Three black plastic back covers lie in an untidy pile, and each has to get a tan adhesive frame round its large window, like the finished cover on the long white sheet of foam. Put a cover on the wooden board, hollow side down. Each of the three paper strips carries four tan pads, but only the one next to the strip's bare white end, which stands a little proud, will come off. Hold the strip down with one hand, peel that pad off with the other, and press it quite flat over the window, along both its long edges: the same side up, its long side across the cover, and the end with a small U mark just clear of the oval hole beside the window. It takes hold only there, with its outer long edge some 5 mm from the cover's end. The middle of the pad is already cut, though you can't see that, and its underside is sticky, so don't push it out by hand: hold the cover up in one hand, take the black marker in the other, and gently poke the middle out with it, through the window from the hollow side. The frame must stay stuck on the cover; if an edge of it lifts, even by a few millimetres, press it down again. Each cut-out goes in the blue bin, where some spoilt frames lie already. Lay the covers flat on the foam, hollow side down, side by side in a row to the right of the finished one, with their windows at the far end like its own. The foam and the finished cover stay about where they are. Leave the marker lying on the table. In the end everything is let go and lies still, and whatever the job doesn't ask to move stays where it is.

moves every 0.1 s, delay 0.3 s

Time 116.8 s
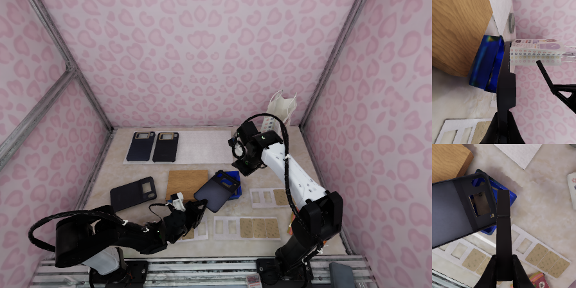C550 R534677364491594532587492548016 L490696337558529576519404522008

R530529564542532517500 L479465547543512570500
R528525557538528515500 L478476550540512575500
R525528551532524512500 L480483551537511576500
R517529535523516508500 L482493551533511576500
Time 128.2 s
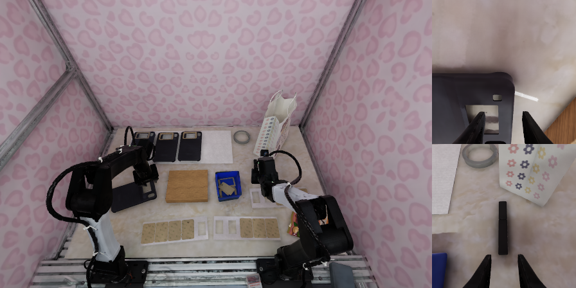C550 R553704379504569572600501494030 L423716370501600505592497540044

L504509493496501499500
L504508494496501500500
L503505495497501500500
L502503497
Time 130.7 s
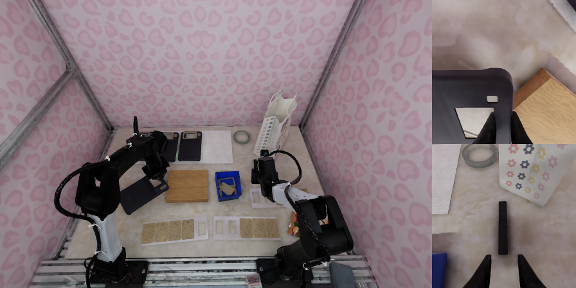C550 R553704379504569572600501494030 L443703372502600501566498575018

L541512516502457501490
L527512515504474500490
L510511506501489501490
L504510504500497501490
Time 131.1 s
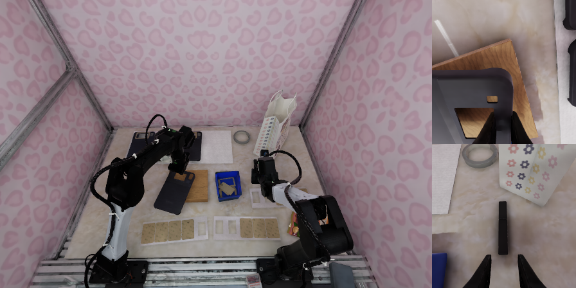C550 R553704379504569572600501494030 L465706380500600503517497599018

L501506504
L499504503
L499501503
L499500503
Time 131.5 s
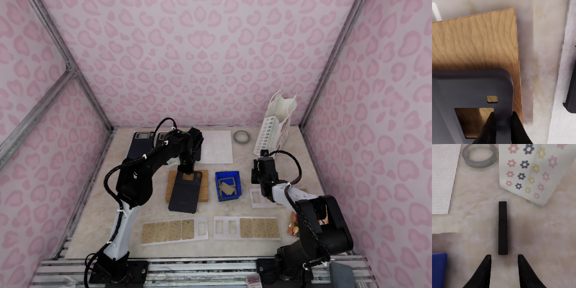C550 R553704379504569572600501494030 L467710380499600503509497600018

L499500503
L499500503
L500500502
hold
hold
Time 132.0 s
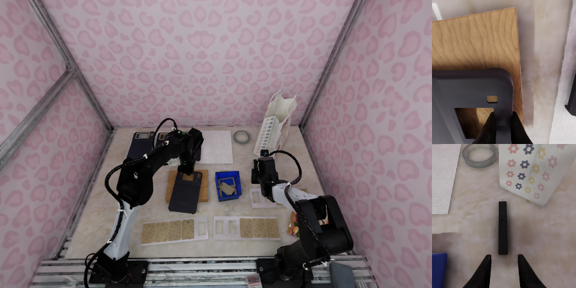C550 R553704379504569572600501494030 L468710380499600503509497600018

hold
R497502493496500502470 L500501501500500500530
R494503485491500504470 L500502501500500500530
R477500462485499513488 L501498501501500500524
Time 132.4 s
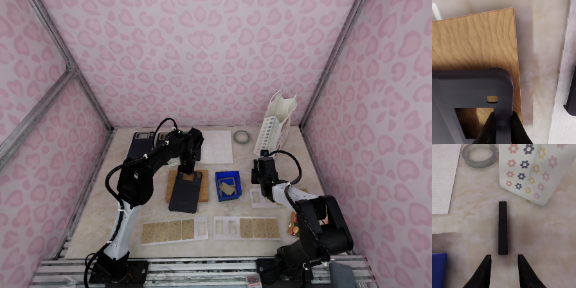C550 R553704379504569572600501494030 L467710381498600503509497600018

R461495442480499521500 L501494501502500499500
R446491427477498528500 L501482503505499497500
R441494419474498531500 L501469505509498495500
R440499419472497532500 L502458497511504495500
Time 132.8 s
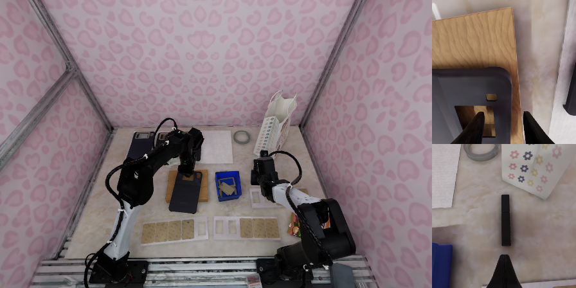C550 R548702372498574567600507495000 L468710381498600503509497600046

R441501422472497532500 L503448489513511495500
R440508427473497531500 L502451467513529501500
R439515431473497530500 L504461449512545506500
R438524431474496531500 L507478429510557511500
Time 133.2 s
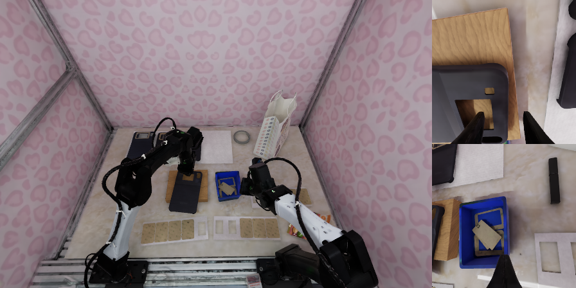C550 R528694352469578555593537500000 L467704380501600509510491599046

R438524435476496533500 L509488423510563513500
R436521437477497533500 L506495419510563513500
R433516441477497533500 L504496418510562512500
R444512451482497527500 L510508427513558508500
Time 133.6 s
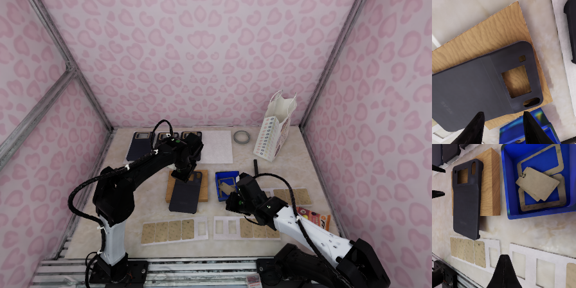C550 R508698331443575534579561496000 L469697359499599515555488583046

R457511461486497522500 L517520436516555504500
R482512477492499511500 L508535446509541505500
R499517487495499502500 L498542453502528508500
R506514493497499499500 L496526475501514506500
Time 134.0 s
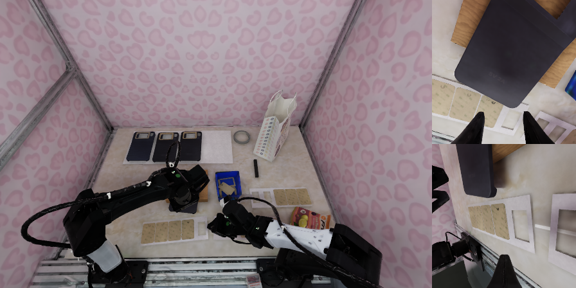C550 R491706312425565516564576488000 L472700331500598522594493534046

R507514494497499497500 L497512491502507502500
R506513495497499497500 L500504501503503500500
R506512495497499498500 L498503501503502500500
R506512495497499498500 L496503500502502501500
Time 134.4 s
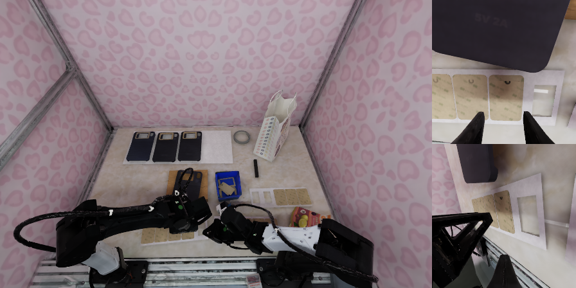C550 R490707310423562514560579487000 L472710319498598522599499512046

R506511495497499498500 L496503499
R505510495497499498500 L497502498
R503506496
R501503498
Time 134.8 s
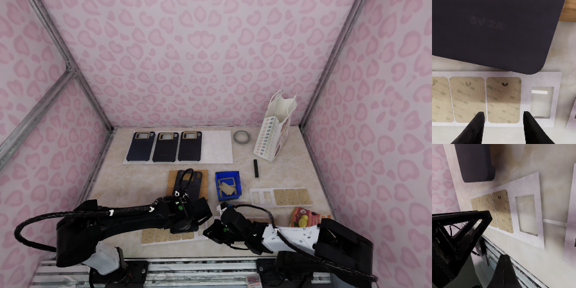C550 R490709309423563513561578486000 L471711319498597523599499511046

hold
L500498501
L500498500
hold
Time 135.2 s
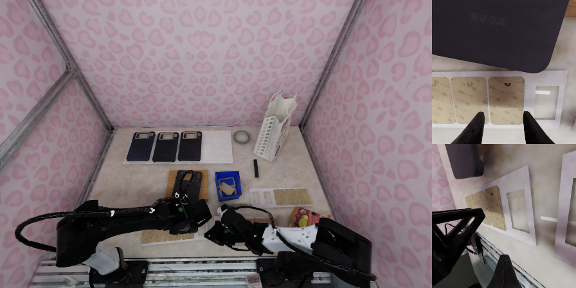C550 R491710308424564512562577486000 L471711319497597524600500510046

hold
hold
hold
hold
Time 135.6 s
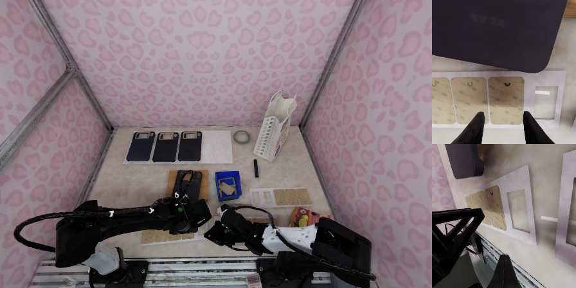C550 R491710308424564511562577485000 L471711319498597524600499510046

R497501502501500501500 L501502500500500499521
R494501503502500503500 L503504501500499498521
R490507504502499503500 L506510501501498497512
R486510506503499503500 L509516501501498495500
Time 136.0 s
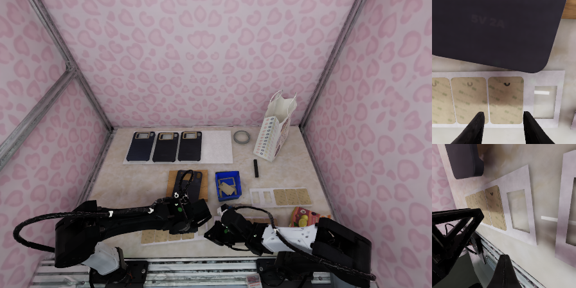C550 R491710308424563512562577485000 L471711319498597524600499510055

R486511506503499504500 L508520501501498496500
R487508505503499505500 L507522502501499496500
R489504505505500507500 L503521500500499499500
R491503505505500508500 L498519498498499502500
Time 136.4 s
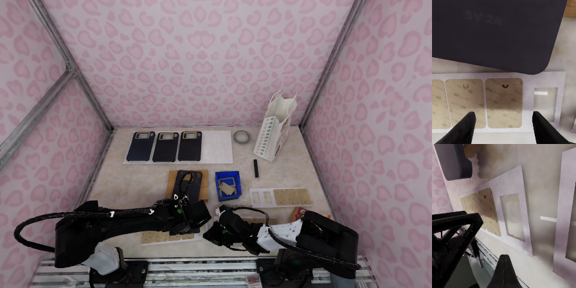C550 R489715309424564511563576485000 L472713319500597525599497510067

R497509503503500503500 L499514498498499503500
R501513500500500498500 L500510498498499502500
R503513499499500496500 L500508499
R504513499499500495500 L500507499
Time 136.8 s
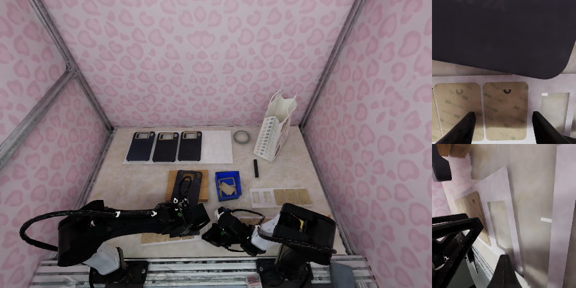C550 R487720310422561512560579487000 L471718318500597525599497510067

R505513499499500494500 L500507499
R506513498498500494500 L499507498
R506513498498501494500 L499506498
R506513498498500494500 L500504499
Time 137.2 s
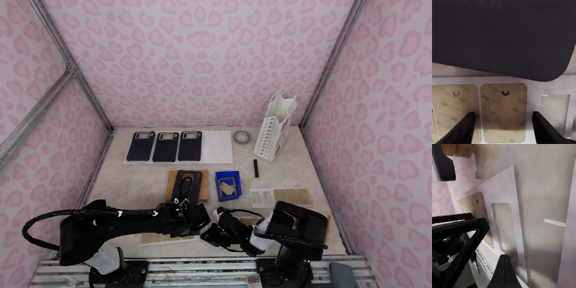C550 R486720310421560512558580487000 L472718319501597525599496510067

R506512498498500494500 L500503499
R507512499498501494500 L500503499
R507512498498501494500 L500503499
R507512498498500494500 L500503498
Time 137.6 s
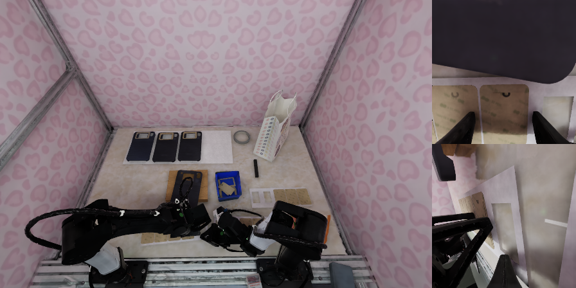C550 R486720310420559512558580487000 L472719319500597525599497510067

R507512498498501494500 L500503498
R507513498498501494500 L500503498
R506512498498500494500 L500503498
R507512498498500494500 L500503498
R507512498498500494500 L500503498
R506512498498500494500 L500503498499499501479
R506512498498500494500 L500503498499499501479
R506512498498500494500 L501503498499500500487
R507512498498500494500 L500503498498500500495
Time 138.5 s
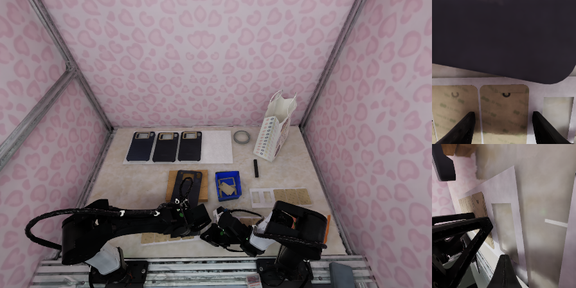C550 R486720310420559512558580487000 L471719319499597526599499511059

R507512498498500494500 L500503498498500500495
R506512497498500494500 L499503498498500500495
R506512497498500494500 L499503498498500500505
R507512498498500494500 L499503498
R507512498498500494500 L499502498
R507512498498500494500 L499502498
R506512497498500494500 L497496498498500502500
R506512497498500494500 L495490498498500503500
R507512497498500494500 L497479498498500502500
R507512498498500494500 L498469497498500503500
R509514497498500492500 L501461497498500503500
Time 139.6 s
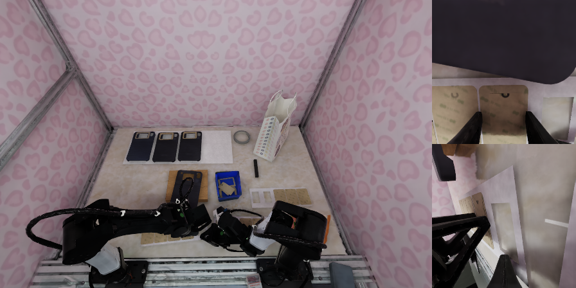C550 R486720310420559512558580487000 L471719319499597526599498511051

R510516496497500489500 L504457498
R513511495495500488500 L508464500500501499500
R515507494494500486500 L510472502502501496500
R511497496497500492500 L506481502502501496500
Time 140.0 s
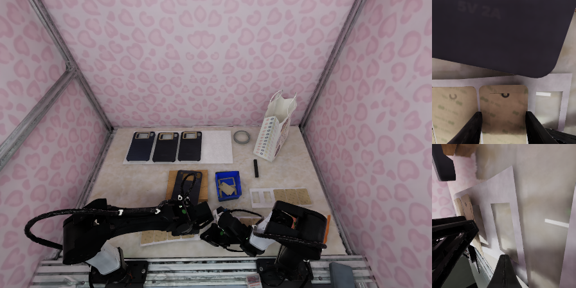C550 R486720310421560512558580487000 L473713319496597524599501511051

R506487498501500499500 L504484501501501496500
R502487501 L504484502502500496500
R498487503503501503500 L504484502502501496500
R496487504503500505500 L504484502502501496500
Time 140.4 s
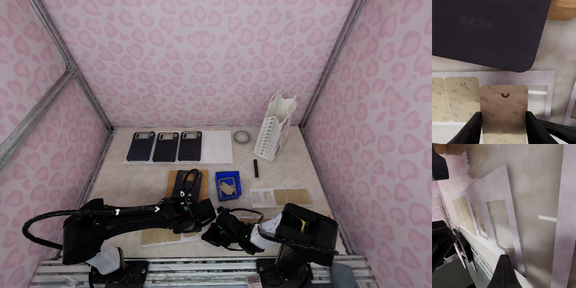C550 R488720309425566509564575485000 L474710319496597524599501511051

R495487504504500505500 L504484502502501496500
R494487504504500505500 L504485502502501496500
R494487504504500505500 L503490502
R494488505504500505500 L501496501
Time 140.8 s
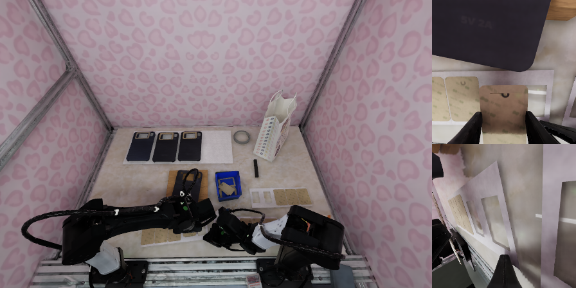C550 R489720308427568508566573484000 L475708319498597524599500511051

R495489504503500505500
R495492503502500504500
R496494502502500503500
R497496501
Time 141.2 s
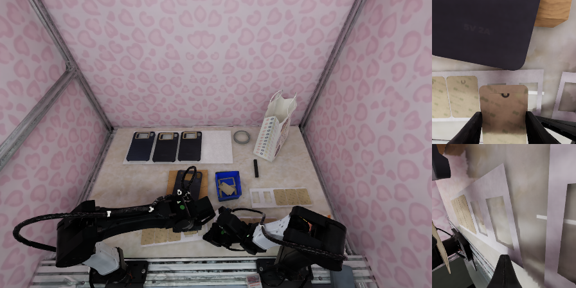C550 R489719309426566510565575485000 L475706319500597526599497511051

R498497501
hold
hold
hold
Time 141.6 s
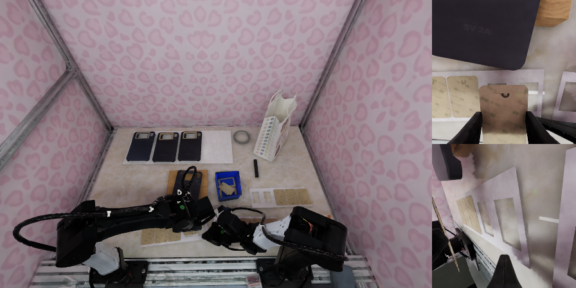C550 R488717309424564511563576486000 L475706319500597525599497510051

hold
R506501496498499497500 L499498500499501501500
R511501493495498493500 L498496501498503502500
R527497496497498488500 L495490510494519506500
R540495500500498484500 L492486518491535509500
R552491519506498479500 L491488533489551509500
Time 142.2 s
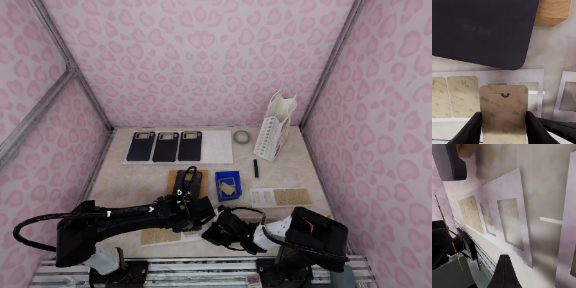C550 R489716309424564511563576486000 L476705319500597525600497509051

R559491533511497475500 L491495540488562509500
R562489548514498471500 L492502544488566507500
R562486552515498469500 L495504546489567503500
R559482558516499469500 L497504547492568499500
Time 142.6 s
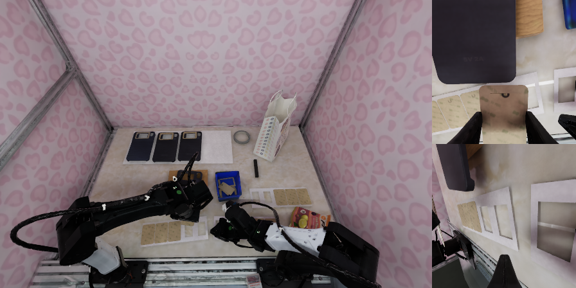C550 R501710317433571520571570490000 L474699330503598518597501474051

R557478562518501470500 L497505548494568496500
R556484567519502470500 L498506549497570493500
R557488571521503471500 L499507551500572490500
R557495575522505471500 L500507550503569489500
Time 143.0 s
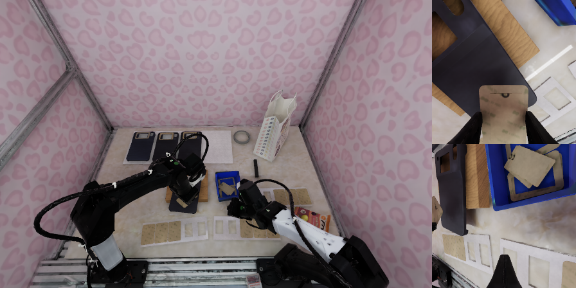C550 R518701339454579539586551498000 L472699348509599507566499425051

R556496580525506472500 L501505549506565488500
R555493585529506472500 L503503535504545490500
R557488590533506471500 L503501524502526493500
R545494570522506479500 L503503510499511495500
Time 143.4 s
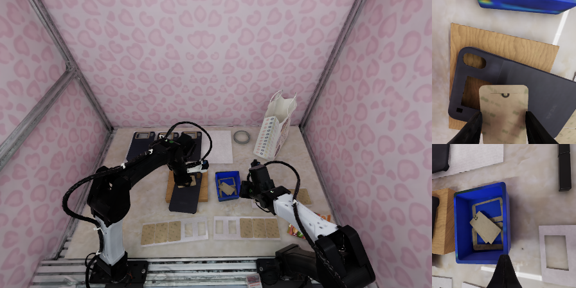C550 R536702360479580556597526499000 L470700367519598501510499401051

R533502549510505487500 L503504504497502497500
R516497530504503495500 L503507500496500497500
R507493519503502498500 L504508499496499498500
R502492511503501500500 L503508499497499498500
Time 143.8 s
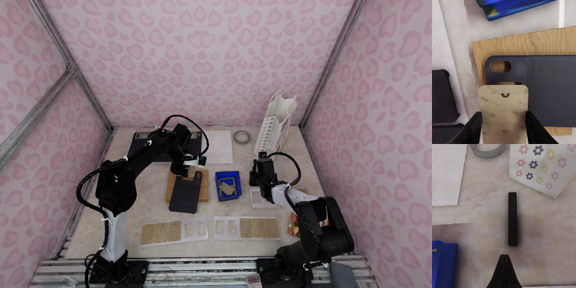C550 R552707379501571570600503495000 L469698374523597501490503401051

R502494509 L503507499497499498500
R502495508 L503507499497499498500
R502495508 L503507499497499498500
R501496507 L503506499497499498500
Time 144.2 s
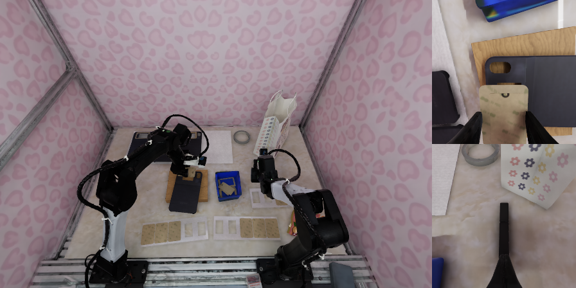C550 R553706381503570571600501495000 L469699374523597501490503401051

R500498505 L502505500
L501502500
hold
hold
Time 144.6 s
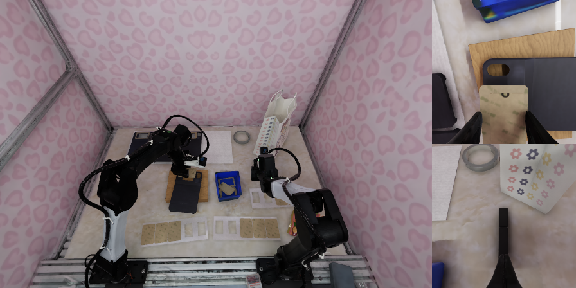C550 R553705383503569572600501495000 L470700374524597498490500400051

hold
hold
hold
R500500499500500500534 L500500502501500500500
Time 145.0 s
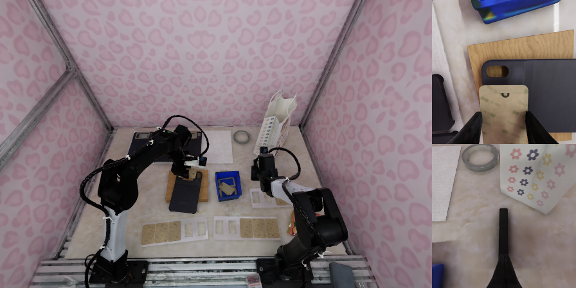C550 R553705383503569572600501495000 L470700374525597497491500400051

R500500499500500500534 L500502503502500499500
R500500499500500500523 L499506505503500498500
L498510506504499498500
L498513503503499498500
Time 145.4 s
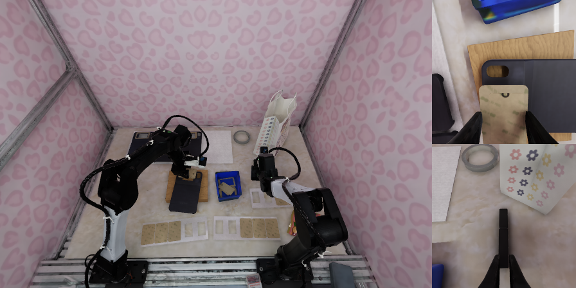C550 R553705384503569572600501495033 L470700374525597498491500400051

L500512502504500498500
L500510499502500499500
L499509498501501500500
L499505499
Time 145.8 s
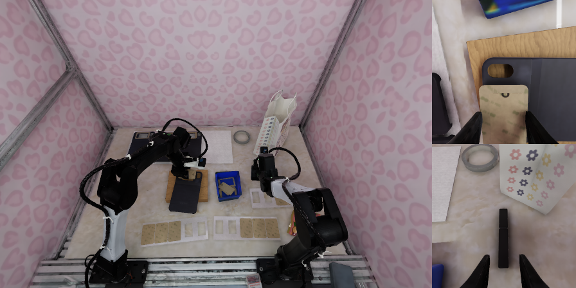C550 R553705384503569572600501495033 L469706374526597498492500400051

L499506499
L499505499
L499504499
L499504499
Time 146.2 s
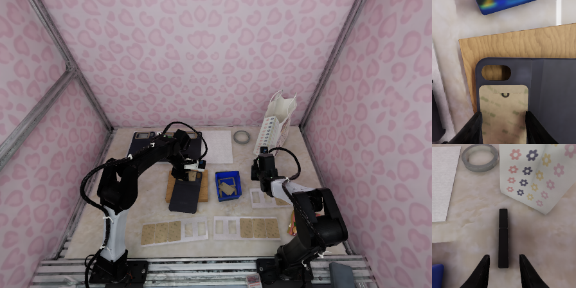C550 R553705384503569572600501495033 L469708374526596498492500400051

L499504499
L499504499
L499504499
L499504499
L499504499
